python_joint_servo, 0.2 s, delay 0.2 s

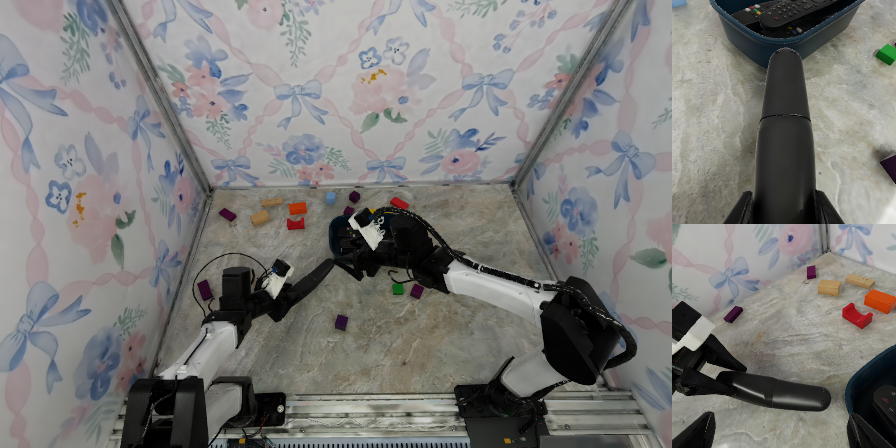R joints 40 89 59 5 -23 5, 311 41 205, 38 83 -40, 82 -50 -26, 75. L joints -2 64 21 -1 37 25, 267 191 85, 55 -63 -55, -72 -69 7, 37. Camera -118 68 882, 61 0 -80, -3 -100 -2
right.servo_j([0.704, 1.558, 1.024, 0.090, -0.404, 0.091])
right.gripper.move(0.075)
left.servo_j([-0.037, 1.110, 0.366, -0.018, 0.647, 0.430])
left.gripper.move(0.037)

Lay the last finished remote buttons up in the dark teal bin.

right.servo_j([0.784, 1.566, 1.222, -0.030, -0.112, 0.335])
right.gripper.move(0.081)
left.servo_j([-0.143, 1.020, 0.324, 0.228, 0.528, 0.081])
left.gripper.move(0.000)
